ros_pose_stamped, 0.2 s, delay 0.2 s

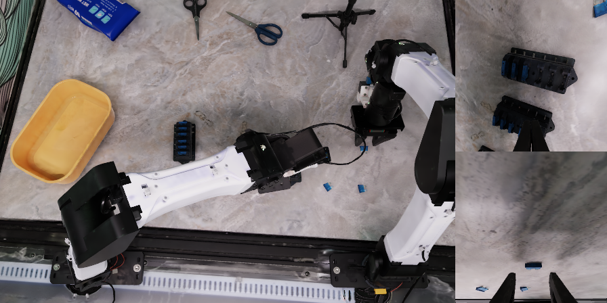R 288 -301 27, -30 -1 -95, -1 -100 1, 33. L 220 -77 73, 33 -14 -93, -93 -20 -30, 0. Camera -2 -5 845, 31 3 -95, 1 -100 -3
right_pose: {position: {x: 0.2880, y: -0.3014, z: 0.0269}, orientation: {x: 0.988, y: -0.004, z: -0.154, w: 0.006}}
right_gripper: {position: 0.0331}
left_pose: {position: {x: 0.2204, y: -0.0774, z: 0.0733}, orientation: {x: -0.754, y: 0.631, z: -0.175, w: 0.051}}
left_gripper: {position: 0.0000}

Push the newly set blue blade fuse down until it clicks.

right_pose: {position: {x: 0.2944, y: -0.3020, z: 0.0267}, orientation: {x: 0.989, y: 0.002, z: -0.148, w: -0.001}}
right_gripper: {position: 0.0338}
left_pose: {position: {x: 0.2481, y: -0.0756, z: 0.0949}, orientation: {x: -0.762, y: 0.618, z: -0.128, w: -0.148}}
